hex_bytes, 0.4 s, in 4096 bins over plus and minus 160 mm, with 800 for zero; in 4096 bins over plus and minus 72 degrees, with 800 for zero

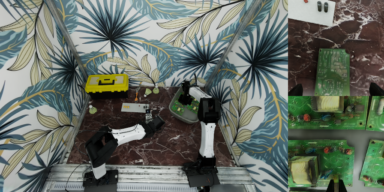R 355 859 609, 9 98 15, 88 0 -48, 7. L 58 796 387, 10 77 62, 98 -19 7, 90. Camera 887, 1 78 63, 100 -1 0

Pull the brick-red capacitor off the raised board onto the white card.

8418255B6844884819FFF9987F572A6977EE5C4AB5
